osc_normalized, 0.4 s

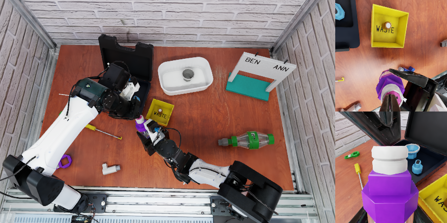R 274 59 120, 66 69 -30, 68 -72 -15, 46. L 310 83 196, 3 -40 -92, -17 -90 39, 0. Camera 67 -30 911, 34 0 -94, 2 -100 1

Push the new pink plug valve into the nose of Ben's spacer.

[-0.001, 0.000, 0.003, 0.001, -0.009, -0.013, 0.98, -0.008, -0.009, -0.003, -0.002, 0.004, -0.004, 1.00]
